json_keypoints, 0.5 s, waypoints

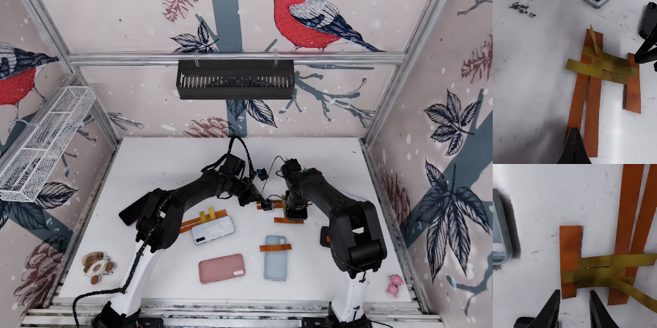R 353 -205 46, 7 1 -100, 100 -2 7, 32. L 432 -93 25, 2 -74 -67, -96 -21 20, 0. Camera -103 -53 912, 62 1 -78, 0 -100 -1
{"right": {"points": [344.1, -206.5, 166.1, 327.2, -204.8, 44.5, 379.0, -206.0, 48.4]}, "left": {"points": [429.9, -4.0, 105.4, 422.7, -94.9, 26.8, 441.8, -90.7, 22.8]}}

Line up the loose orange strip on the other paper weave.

{"right": {"points": [350.5, -190.1, 146.3, 325.9, -189.1, 25.9, 378.9, -191.3, 26.8]}, "left": {"points": [429.0, -1.8, 94.5, 421.2, -89.3, 12.2, 440.3, -85.1, 8.3]}}
